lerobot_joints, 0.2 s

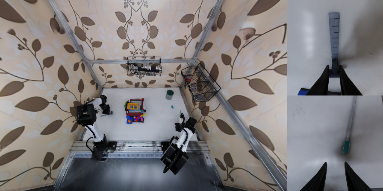R joints -43 47 24 -49 -17 -30, 154 -380 54, 43 0 -91, -15 -99 -8, 42. L joints 8 108 71 -55 2 -96, 325 353 31, -2 -3 -100, 97 25 -2, 23. Camera -140 -64 896, 64 2 -77, 1 -100 -2
{"right_j1.pos": -42.6, "right_j2.pos": 46.7, "right_j3.pos": 24.5, "right_j4.pos": -48.6, "right_j5.pos": -16.6, "right_j6.pos": -30.0, "right_grip.pos": 44, "left_j1.pos": 8.3, "left_j2.pos": 107.7, "left_j3.pos": 70.8, "left_j4.pos": -54.7, "left_j5.pos": 1.5, "left_j6.pos": -95.6, "left_grip.pos": 25}

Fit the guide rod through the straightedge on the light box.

{"right_j1.pos": -41.4, "right_j2.pos": 45.2, "right_j3.pos": 21.7, "right_j4.pos": -39.7, "right_j5.pos": -9.8, "right_j6.pos": -19.5, "right_grip.pos": 44, "left_j1.pos": 9.0, "left_j2.pos": 103.6, "left_j3.pos": 74.0, "left_j4.pos": -60.7, "left_j5.pos": 2.9, "left_j6.pos": -91.5, "left_grip.pos": 25}
